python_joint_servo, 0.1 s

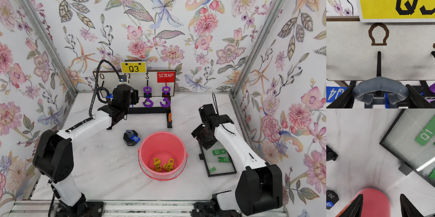R joints 11 80 64 -59 -2 59, 280 -239 145, 24 9 -97, -71 -66 -24, 55. L joints -28 103 79 1 -28 -12, 502 125 261, 94 3 -33, 4 -100 0, 75. Camera -130 -55 880, 64 0 -77, 0 -100 1
right.servo_j([0.200, 1.397, 1.119, -1.031, -0.040, 1.037])
right.gripper.move(0.055)
left.servo_j([-0.497, 1.790, 1.383, 0.011, -0.490, -0.202])
left.gripper.move(0.075)

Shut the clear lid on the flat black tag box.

right.servo_j([0.172, 1.349, 1.142, -1.003, -0.174, 0.784])
left.servo_j([-0.486, 1.830, 1.372, 0.052, -0.489, -0.190])
left.gripper.move(0.033)
